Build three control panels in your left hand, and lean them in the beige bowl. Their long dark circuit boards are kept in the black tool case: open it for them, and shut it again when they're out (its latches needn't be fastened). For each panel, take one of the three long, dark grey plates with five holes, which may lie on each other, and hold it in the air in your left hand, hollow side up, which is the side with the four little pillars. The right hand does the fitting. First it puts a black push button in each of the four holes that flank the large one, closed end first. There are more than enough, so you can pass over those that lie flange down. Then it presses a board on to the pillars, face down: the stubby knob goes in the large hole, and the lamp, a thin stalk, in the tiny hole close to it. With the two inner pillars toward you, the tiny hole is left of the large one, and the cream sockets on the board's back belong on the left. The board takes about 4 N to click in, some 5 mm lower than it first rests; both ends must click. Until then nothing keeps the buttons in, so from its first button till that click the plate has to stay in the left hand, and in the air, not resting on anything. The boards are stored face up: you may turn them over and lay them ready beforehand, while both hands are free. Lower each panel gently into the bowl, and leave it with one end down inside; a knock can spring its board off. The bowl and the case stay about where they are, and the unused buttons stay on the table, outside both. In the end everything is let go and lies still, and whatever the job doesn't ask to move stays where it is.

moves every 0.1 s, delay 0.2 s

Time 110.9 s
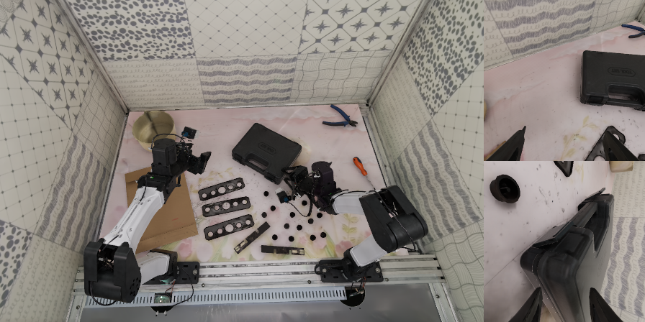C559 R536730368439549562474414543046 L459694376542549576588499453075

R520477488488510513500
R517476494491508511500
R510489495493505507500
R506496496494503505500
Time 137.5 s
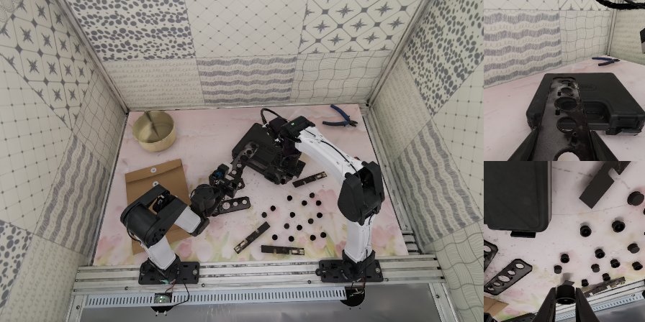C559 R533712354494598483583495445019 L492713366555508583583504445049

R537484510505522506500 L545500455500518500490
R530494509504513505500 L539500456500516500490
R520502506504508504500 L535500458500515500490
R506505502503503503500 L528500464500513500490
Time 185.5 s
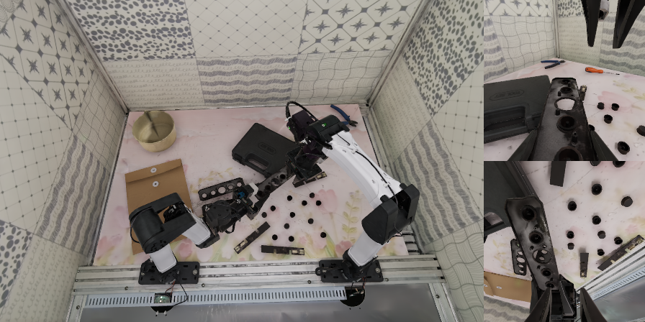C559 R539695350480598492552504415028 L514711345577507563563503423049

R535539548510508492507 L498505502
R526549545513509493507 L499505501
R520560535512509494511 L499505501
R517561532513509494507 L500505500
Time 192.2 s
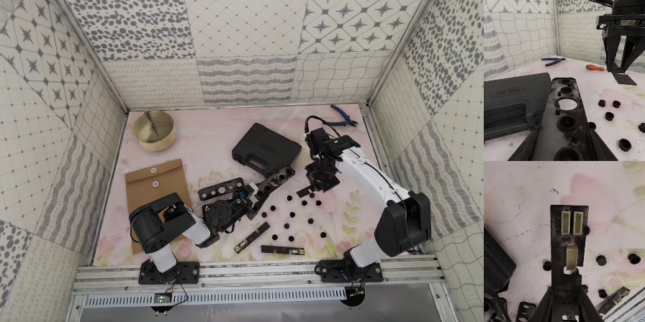C559 R559712345499600499550500413024 L513712345577509564563504423049

R459477489503501502490 L516499476500508499490
R454485501504502503490 L513499480500507499490
R463498504503502502490 L507498489500504499490
R472507504503502502490 L503498494
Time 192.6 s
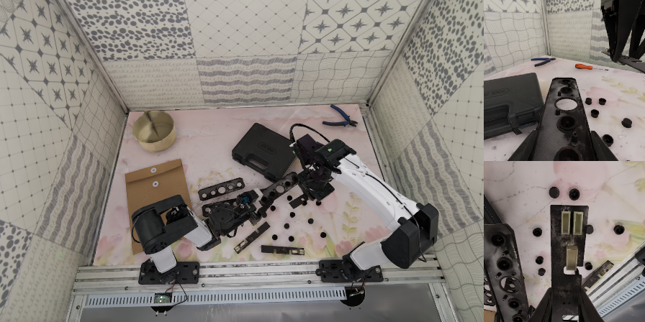C559 R548703336498600498556500417024 L517713339581509558558504418049

R484507501503502501490 L502498497
R492507499502502500490 L502498497
R496505499 L502498497
R499503501 L502498497
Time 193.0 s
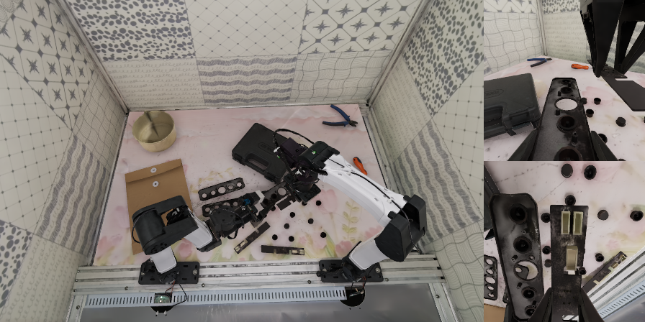C559 R540705335497600499557501418024 L518713338582509557556504418049

R499500503 L501498497
R499500503 L501498498
R499500502
R499500502
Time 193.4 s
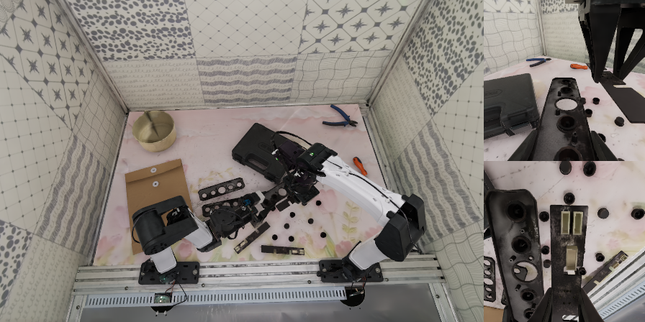C559 R539706335498600498557500418024 L519713338582509556556504417049

hold
hold
hold
hold
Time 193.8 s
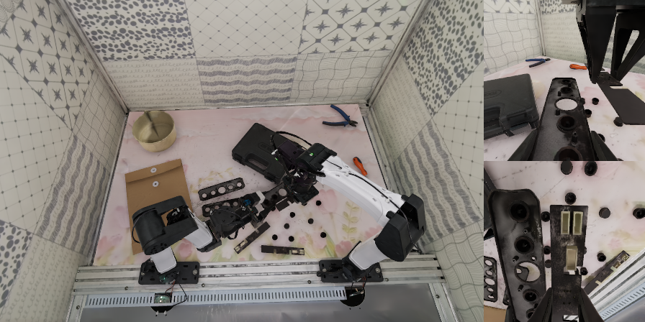C559 R539706335497600499556501417024 L519713337583509556556504417049

hold
hold
R496499507500499501490
R491499514
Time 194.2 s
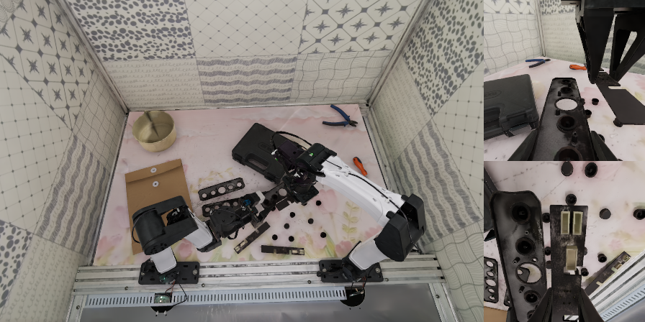C559 R539706336498600500555501417024 L519713337583508556555504417049

R483500524502498503490
R476497532504497505490
R478498525506497506490
R483500518506498506490
R490499509504499505490
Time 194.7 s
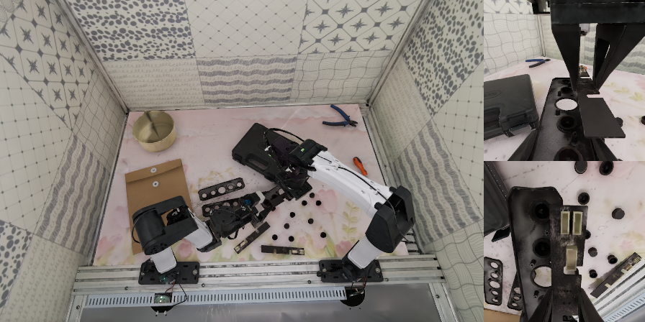C559 R534708341498600500556501417024 L519713337583508556555504417049

R494499506503499504490
R495499506503499503490
R495499506503499503490
R495498507503499503490
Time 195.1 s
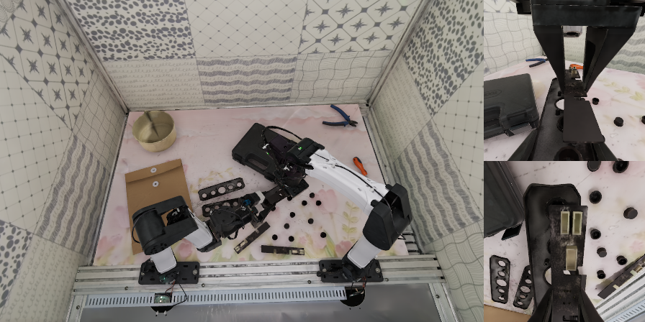C559 R533709342497600501557503418024 L519713337582509556556504417049

R495498507503499503490
R495499506503500503490
R496499505503500503490
R498501504502500502490 L500498500
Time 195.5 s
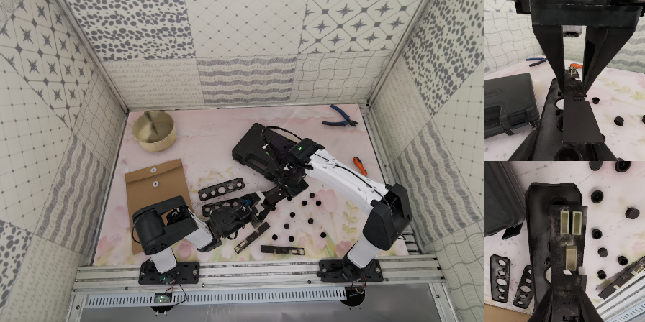C559 R532709343496600502557504418024 L519713337582509556556504417049

R502502500499500499490 L500499500
R502503497497500499490
R501504497497500498490
R500506496496500498490
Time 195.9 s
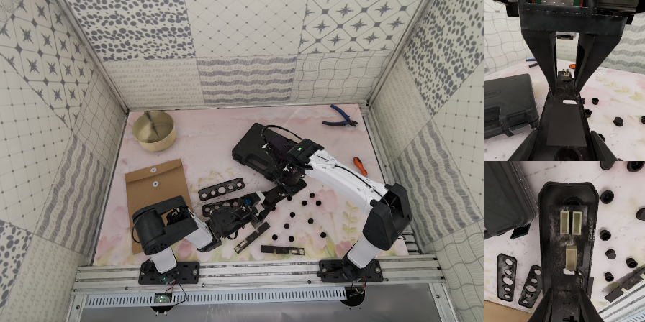C559 R531710345494600505557507418024 L519713337583509556556504417049

R501507497496500498490
R501508497496500498490
R501508497496500498490
R500508496496500498490
R500507496496500498490
R501505496496500498490
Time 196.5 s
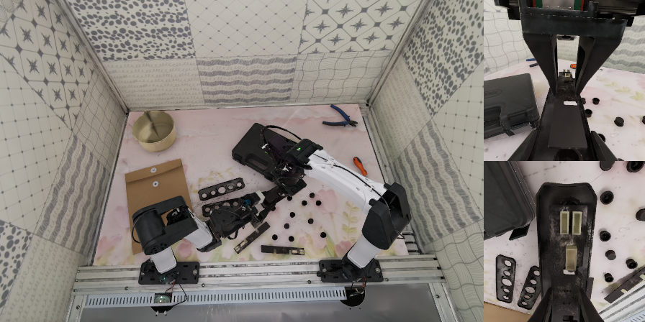C559 R531710345495600504557507418024 L519713337582509556556504417049

R501505497496500498490
R501505497496500499490
R501503497497499499490
R501501497
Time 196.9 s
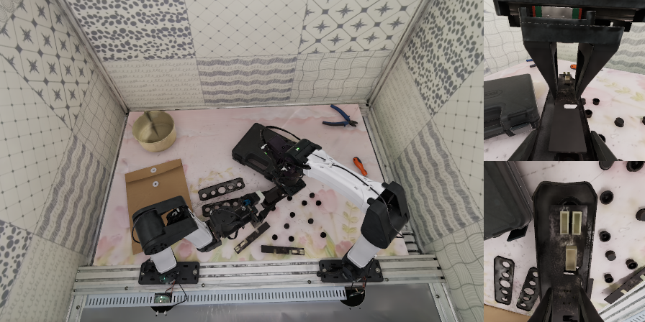C559 R531711345495600503557505418024 L519713338582509556556504417049

R501501497
R500500497
R500500498
L500498500
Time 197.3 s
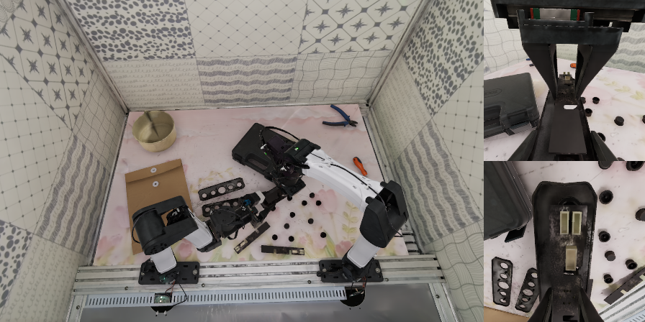C559 R531712345496600502557504418024 L519713337582509556556504417049

L500498500
L500498500
L500498500
L500498500
L500498500
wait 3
R500502499499499501490 L501492501502500497490
R500505498498499502490 L502485501503500495490
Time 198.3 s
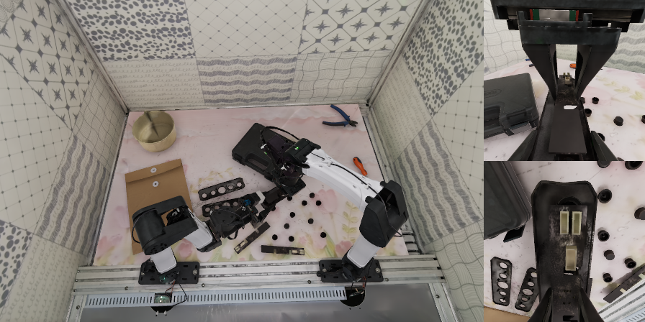C559 R531712344495600501557504418024 L519713337583509556556504417049

R500508497496499503490 L502478501505500492490
R500511496495499504490 L503472501506500490490
R500513495494499504490 L503469501506500489490
R500514494494499504490 L503466501507500488490
R500512494495499503490 L503466502507500488490
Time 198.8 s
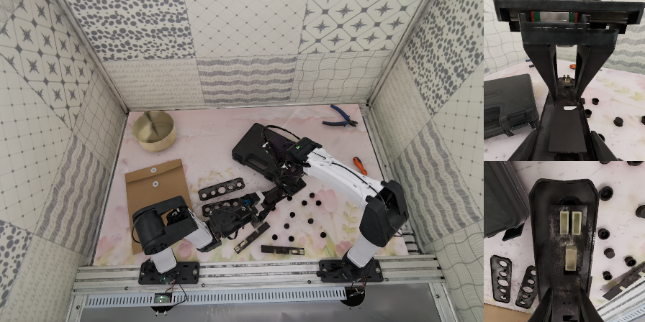C559 R531712344492600499557503418024 L519713337583509556556504417049

R500511495496499502490 L503466502507500488490
R501509495497499501490 L503466501507500488490
R501509495 L503466501507500488490
R501509495499499498490 L503467502507500489490
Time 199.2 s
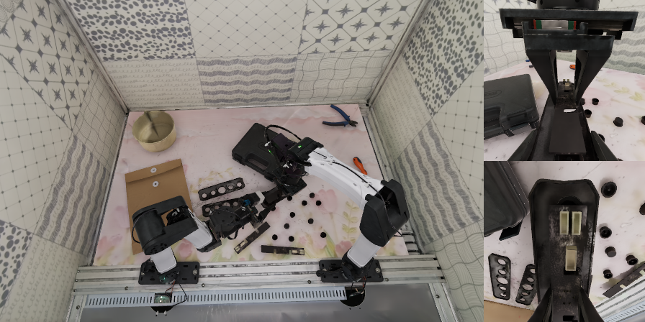C559 R531713344489599496557503418024 L519713337583508556556504417049

R501509495501500495490 L503468502506500489490
R502508496502500493490 L503469501506500489490
R502508496503500491490 L503469501506500489490
R501508496503500492490 L503469502506500489490
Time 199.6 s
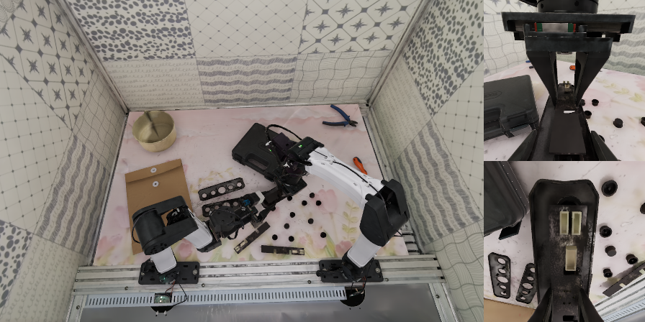C559 R531713344488599496557503418024 L519712337583508556556504417049

R501508496502500494490 L503469502506500489490
R501509496500500497490 L503470502506500489490
R501509496498499499490 L503470502506500489490
R501509496 L502470501506500489490
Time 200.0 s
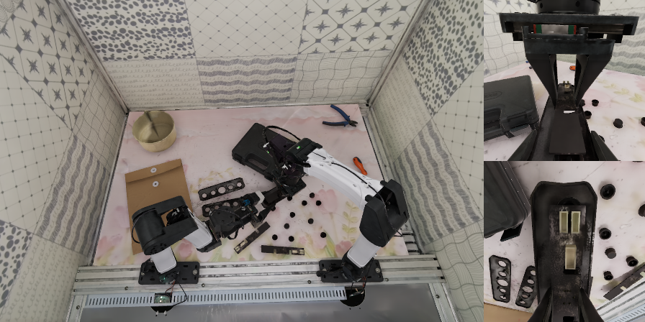C559 R531713345492600498556503418024 L519712337583508556556504417049

R501509495 L502470501506500489490
R500509495 L501470501506500489490
R500509494 L500471500506500489490
R499509494 L500471500506500489490
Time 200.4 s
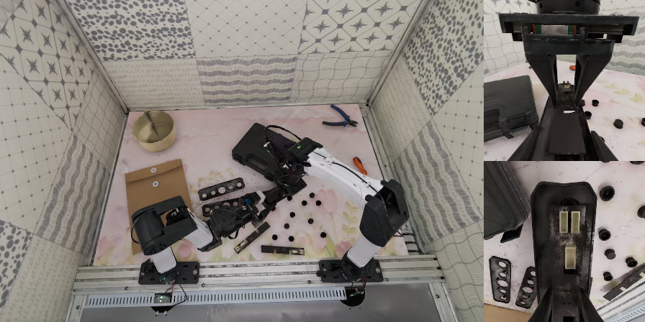C559 R531713345491600498556503418024 L519712338583508556556504417049

R499509494 L500471500507500489490
R499509494 L500471500507500489490
R499509494 L500471500507500489490
R500506496 L500484500504500493490
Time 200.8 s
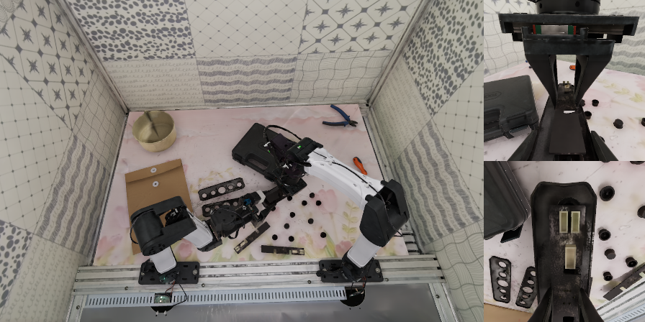C559 R531713345491600498556503418024 L519712338583508556556504417049

R500504497499499499490 L500496500501500498490
R500502499500500500490 L500498500500500499490
R499501500 L499501500
R499502499500500500514 L499502499
R499503498500500500507 L498502499
R498504498 L497504499
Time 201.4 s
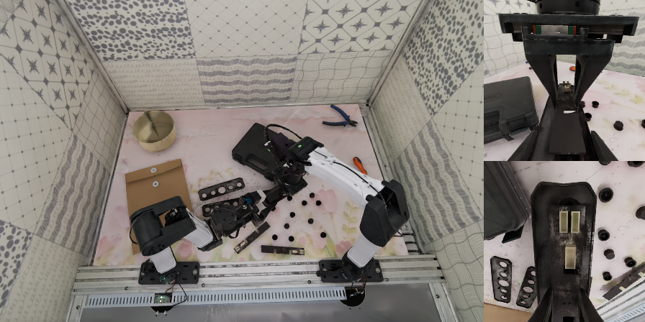C559 R532712345492600498557503418025 L520711338583507556556504417049

R498505498 L495511500499499503490
R498505498 L494511500499498503490
R498505499 L494511500499498503490
R498505499 L494511500499498503490
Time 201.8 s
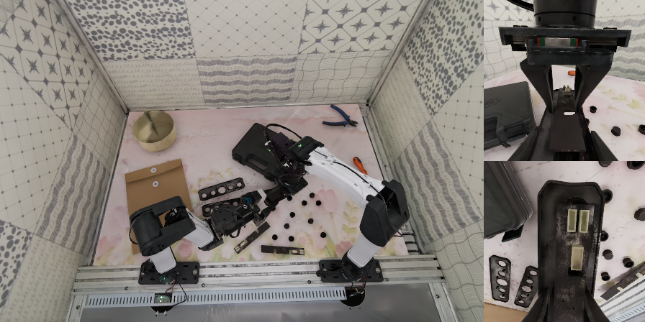C559 R532712345492600498558503419031 L521709338584505555555503416049

R498502499500502501500 L495512500498499504490
R498500498501502502500 L495513500498499504490
R499485498505502505500 L495516500498499505490
R500471497509502509500 L495519500497499506490
R502456494514502512500 L495523500497499507490
R504448492516503514500 L495532500495499510490
R506451490515503514500 L495543501492498514490
R507456489513503513500 L496555502490498519490
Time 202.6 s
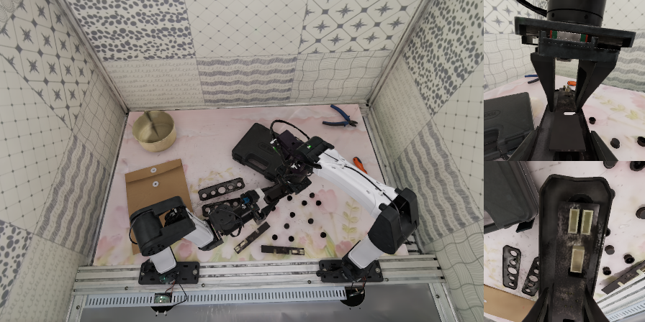C559 R533704344485599506559514420031 L521703337584495554554503416049

R508470488507503508500 L496561502488498521490
R509481488502503503500 L497563502488498522490
R508484489500502500500 L497565502487498523490
R507479491501500499500 L497565502487498523490
